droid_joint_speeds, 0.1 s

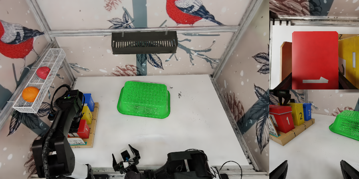R joints 93 120 49 55 62 14, 130 135 88, 86 49 -16, 49 -87 0, 90. L joints 8 85 68 -69 -24 -82, 253 413 141, -2 43 -90, 100 3 -1, 68. Camera -109 48 894, 63 2 -78, 0 -100 -3

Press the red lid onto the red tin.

[0.00, 0.00, 0.00, 0.00, 0.00, 0.00, 0.00, 0.14, -0.04, -0.02, 0.03, 0.23, 0.12, 0.70]
